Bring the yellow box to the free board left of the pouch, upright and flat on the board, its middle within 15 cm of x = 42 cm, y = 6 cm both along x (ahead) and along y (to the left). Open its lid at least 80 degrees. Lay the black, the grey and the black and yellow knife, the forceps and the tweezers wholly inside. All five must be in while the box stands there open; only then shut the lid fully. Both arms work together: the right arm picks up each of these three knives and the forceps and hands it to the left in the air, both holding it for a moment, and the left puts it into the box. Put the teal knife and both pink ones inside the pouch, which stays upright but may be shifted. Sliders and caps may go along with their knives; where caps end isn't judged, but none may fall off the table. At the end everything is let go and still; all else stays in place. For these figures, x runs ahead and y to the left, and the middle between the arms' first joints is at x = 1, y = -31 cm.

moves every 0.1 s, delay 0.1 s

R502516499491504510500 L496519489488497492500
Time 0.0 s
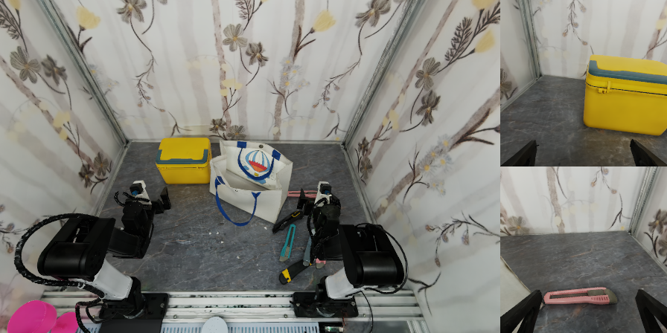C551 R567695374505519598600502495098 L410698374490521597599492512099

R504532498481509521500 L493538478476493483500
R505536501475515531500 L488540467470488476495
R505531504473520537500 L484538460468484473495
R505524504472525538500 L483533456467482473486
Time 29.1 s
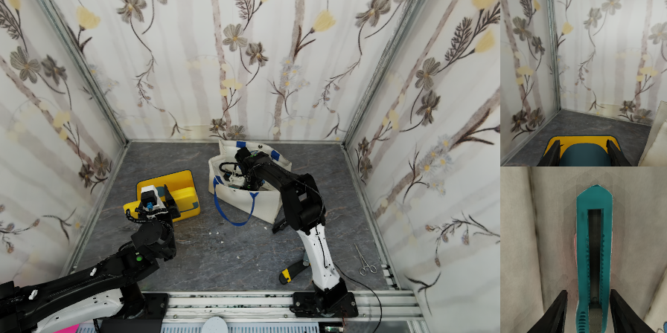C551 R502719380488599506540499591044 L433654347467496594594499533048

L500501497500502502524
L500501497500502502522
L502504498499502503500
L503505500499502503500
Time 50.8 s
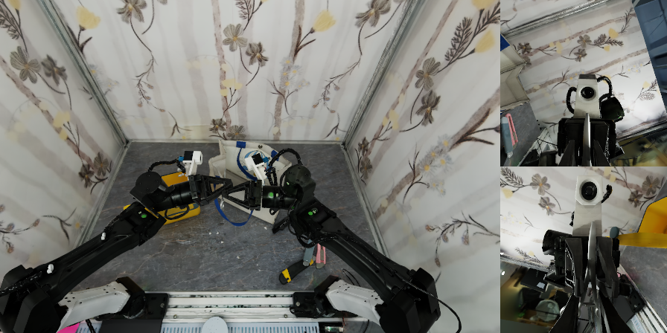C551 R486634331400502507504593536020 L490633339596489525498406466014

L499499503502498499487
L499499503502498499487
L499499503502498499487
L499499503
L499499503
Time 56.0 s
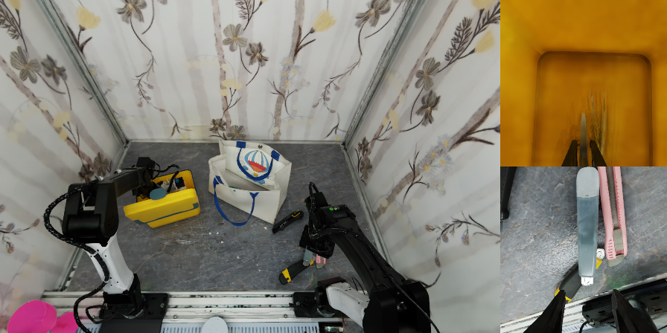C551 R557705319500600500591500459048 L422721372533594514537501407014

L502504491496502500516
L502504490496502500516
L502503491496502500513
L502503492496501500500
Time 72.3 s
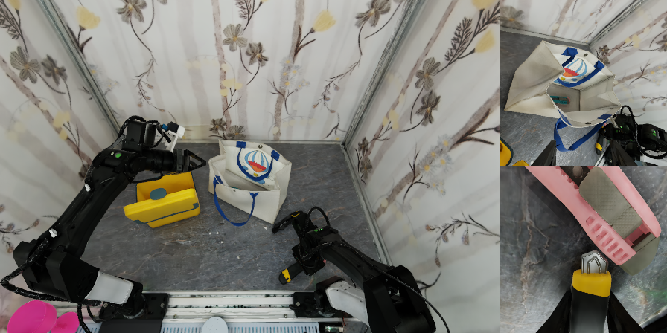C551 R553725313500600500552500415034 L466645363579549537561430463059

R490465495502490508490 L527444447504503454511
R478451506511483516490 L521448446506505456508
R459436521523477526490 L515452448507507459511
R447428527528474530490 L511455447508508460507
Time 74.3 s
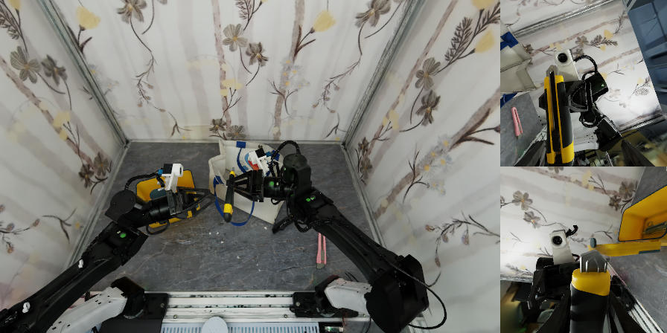C551 R487640343401510511513596526034 L478635330596487526497407464080

R496464492512494508490
R497465492511495508490
R497467493511496507490
R497469493510496507490 L500502501
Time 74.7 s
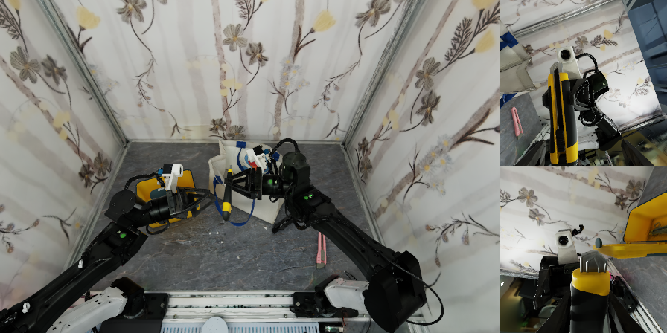C551 R487638343401507509510595529034 L478635330596487526497407464080

R498473494509497506490 L500502501
R499482496507498504490
R500491498504499502490
R500497499
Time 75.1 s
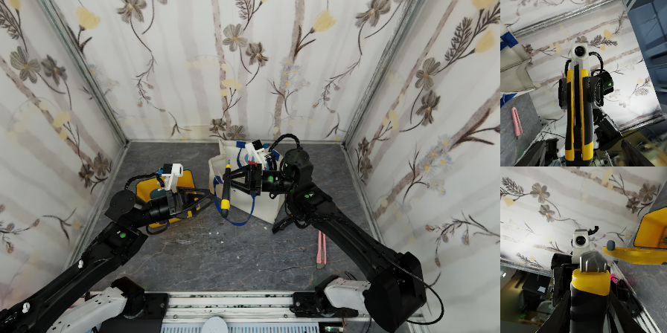C551 R486631341400502506504593536034 L478635330596487526497407464080

hold
hold
hold
L507497504500499501500
L513493509500497501500
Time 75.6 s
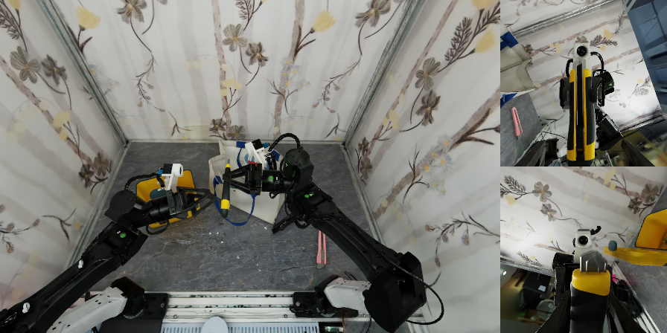C551 R486631341400501506503593537034 L478635330596487527497407464080

L521490511501497500500
L525484511504497499500
L523485508505498499500
L521487507506499498500
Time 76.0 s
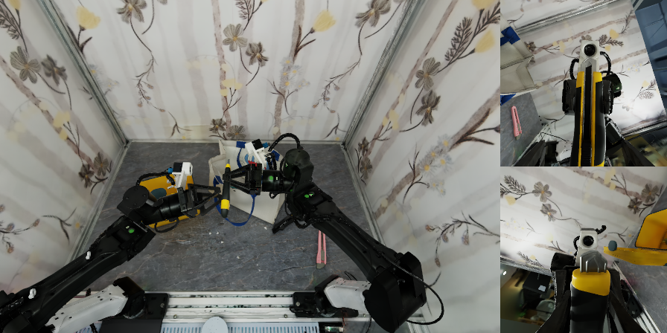C551 R486631341400501506503593537034 L486637332596490527499405468080

L514489504506499498500
L511489502506500498500
L506487500506500497489
L503485499506500497489
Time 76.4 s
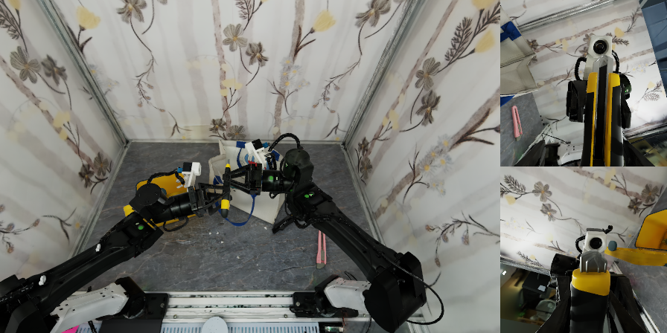C551 R486631341400501506503593537034 L490639334596492527501405470078

L502485499507500497460
L502485499506500497460
R501498500 L502490500505500499460
R501497499 L502496501502500500461
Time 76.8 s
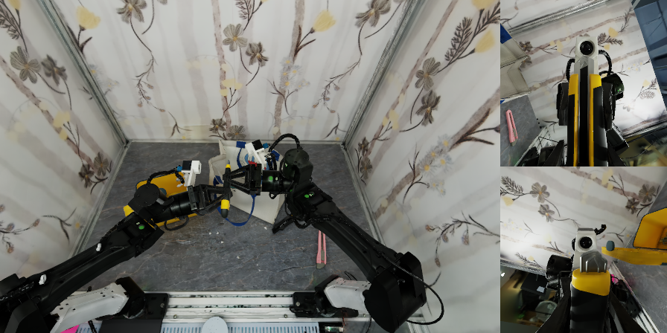C551 R486632341400502507504593536034 L490636333596488526498406466040

R500497499 L502496501502500500461
R500497499 L502496501502500500461
R500497499 L501496501
R500497499 L501496501
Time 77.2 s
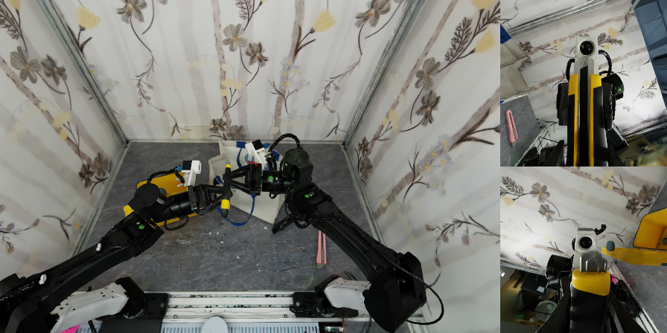C551 R486631342400502507504593537034 L490636333596489526498406466040

R500498499 L501497500
R500498498 L501497500
R499499498 L500497500
R499499498 L500498500
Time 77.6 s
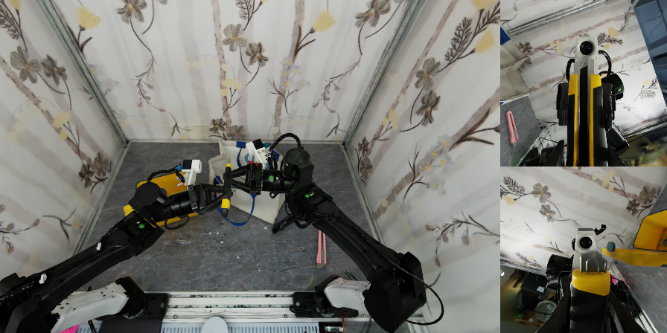C551 R486631342400501507504593538034 L490635333596488526498406465040

R499499498
hold
R499499498
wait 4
R499500499499500500530
R499500499499500500530
R500501499500500500527
R504505506 L498496498
R504507507500503499500 L498496498
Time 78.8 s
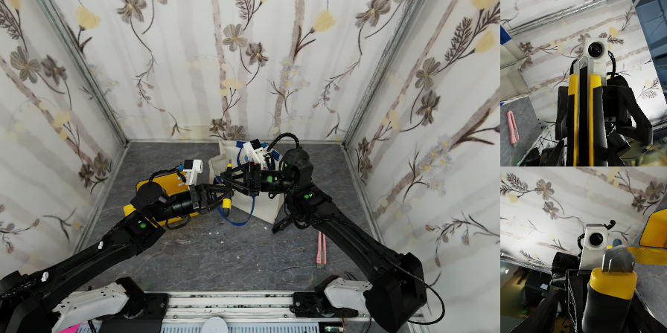C551 R485629339400500504501593537063 L491636334596489526499406466039

R503507506 L498496498
R503506505 L498496498
R513513503496501497500 L498496498
R523519499493499495500 L498497498
R541530498482506489500 L497512503503499512490
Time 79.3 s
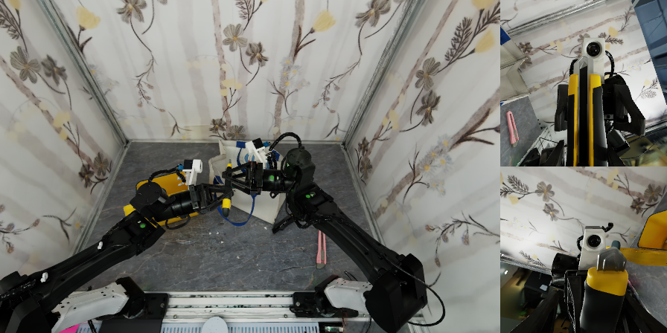C551 R487629340400500506502593537063 L491635334596489526499406465039

R552540496472512484500 L495528508505498526490
R563548497466519482500 L488526525509496534490
R568557499462522482500 L479522541511495537490
R569566505460526483500 L472521560513495537490
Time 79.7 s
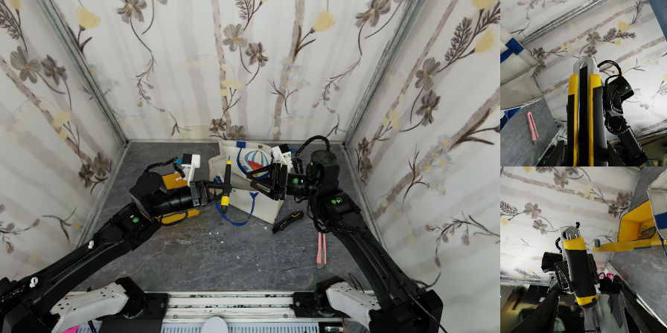C551 R506634342403512522517597520063 L489635338595503531517411457039

R568569508459527484500 L470529569512495537490
R565571511459528484500 L465542568509498536490
R564570513459527482500 L461549562508501534490
R556576515458523478500 L453556548507505533490
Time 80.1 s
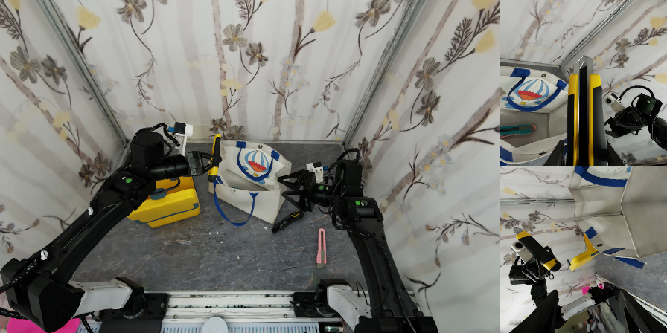C551 R532653349420541545531591473063 L476638366584530546553432448039

R551582514457519474500 L447561537507508532490
R540586508456513471496 L443566521505510531490
R534585504456510468500 L441569510503512531490
R527583501457506467495 L442571498502515530490
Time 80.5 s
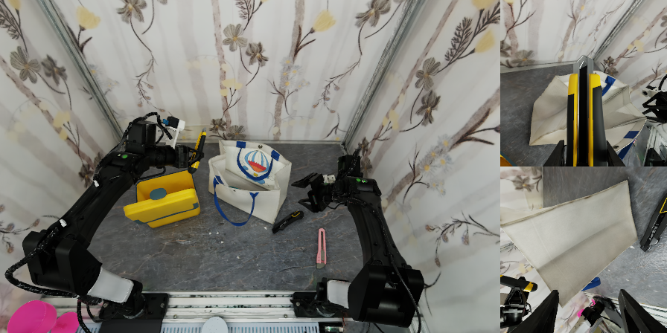C551 R544674357439570537541567438061 L459652379572549549569454444039

R522580499457504467500 L442571491501516529490
R519574496460503470500 L441573485500518530490
R516567495463503473500 L441579479499519530490
R510551492471502480500 L446588474495522531490
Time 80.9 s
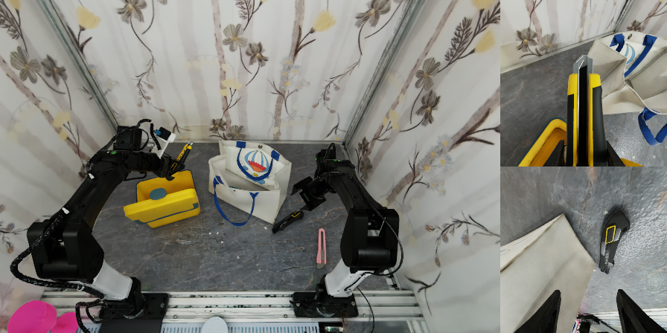C551 R549700363467594505554523419058 L436671380557568546573483434039

R505539491477501486500 L451592472493524531490
R504522487483501491500 L464588475491527529490
R503512485487501494500 L475584477490528526490
R503507483489501495500 L486578479489528522490
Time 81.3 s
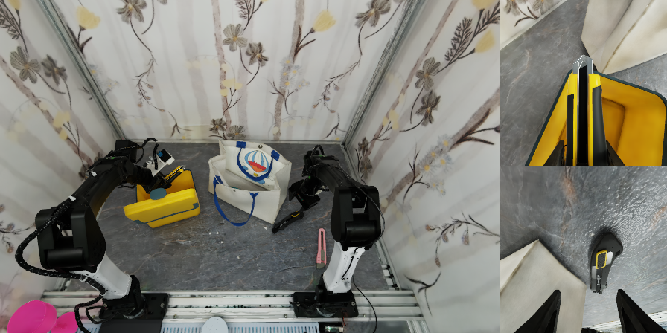C551 R550709365475597495555510417058 L424691376543583535562501421039

R502506482489501496500 L493574479488527519490
R501506482489500497500 L500561480488522513490
R501506482489500497500 L507550480487517507490
R501506483490500497500 L507534480489510503490
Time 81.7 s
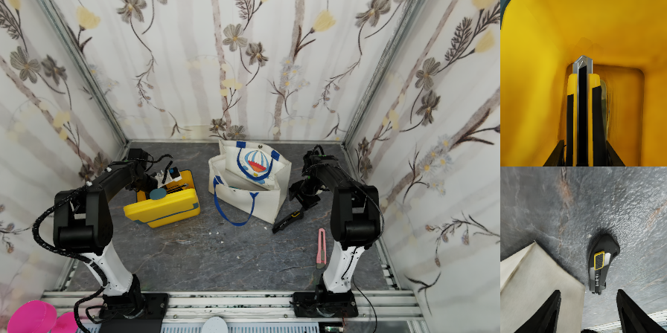C551 R550709364477597493555507417058 L421709375532592521542506409039

R501504486492500498500 L505523481490505500490
R501502491495501499500 L504516482491503499490
R501500495 L504515481490502498490
L505515480490502497516
